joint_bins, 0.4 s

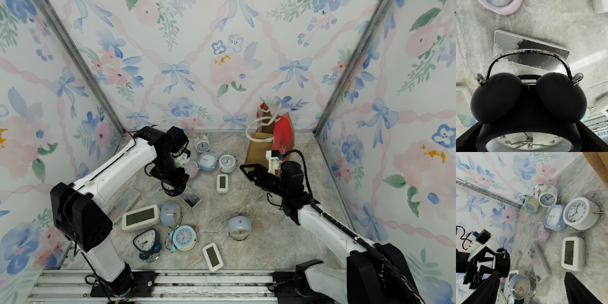R joints 15 73 35 18 -33 52, 341 -123 199, 63 72 -29, 16 -49 -85, 67. L joints -26 105 100 -85 -1 2, 305 162 168, -1 3 -100, -47 -88 -2, 84. Camera -46 -48 796, 63 0 -78, 0 -100 0

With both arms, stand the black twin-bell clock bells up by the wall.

149 162 130 176 117 158 184 131 126 126 127 129 127 170
